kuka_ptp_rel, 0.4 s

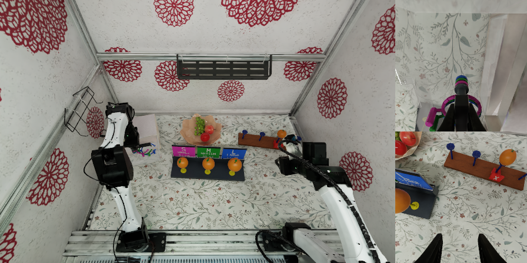R joints -2 56 57 -54 -8 -8, 267 -291 220, 63 11 -77, 17 -99 0, 43. L joints 11 121 114 -83 1 -94, 397 382 143, 0 0 -100, 97 24 0, 14. Camera -115 75 894, 63 -1 -78, 0 -100 0

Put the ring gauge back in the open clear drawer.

R: GRIP(44.0)
L: PTP_REL {A1 -0.09, A2 0.18, A3 -2.46, A4 1.95, A5 -0.31, A6 -0.08}
L: GRIP(0.0)
